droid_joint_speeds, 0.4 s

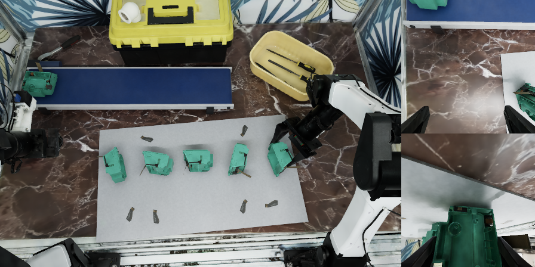R joints -1 116 76 -73 -28 53, 283 -223 55, -33 49 -81, -85 -52 3, 70. L joints 23 75 57 -48 10 20, 289 395 144, 42 -1 -91, 0 -100 1, 93. Camera -4 6 871, 39 -1 -92, -2 -100 0

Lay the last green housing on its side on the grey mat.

[0.00, 0.02, -0.03, 0.04, 0.00, 0.00, 0.00, 0.00, 0.00, 0.00, 0.00, 0.00, 0.00, 0.00]
